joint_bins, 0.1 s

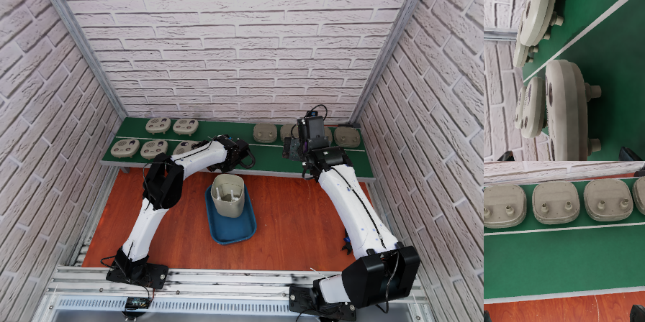R joints 20 84 84 -43 15 13, 406 -205 286, 74 0 -67, 0 -100 0, 91. L joints -33 135 114 -76 -66 -16, 449 186 137, 46 79 -41, -9 -42 -91, 66. Camera -106 -87 877, 58 10 -80, 14 -99 -2

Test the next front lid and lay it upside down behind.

128 128 128 128 128 128 252 130 127 125 136 128 135 184
